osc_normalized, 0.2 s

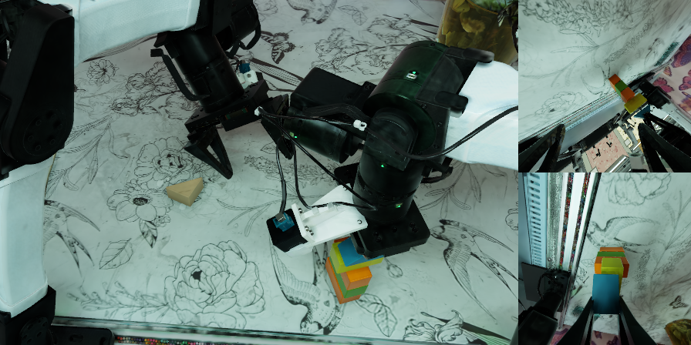R 116 -100 154, -1 -3 -100, 95 32 -2, 29. L 238 35 130, -46 -48 -74, 4 -85 53, 93. Camera -158 12 701, 55 3 -83, 6 -100 1

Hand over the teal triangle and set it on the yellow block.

[0.000, 0.000, -0.024, 0.000, 0.000, 0.000, 1.00, 0.000, 0.000, 0.000, 0.000, 0.000, 0.000, -0.95]
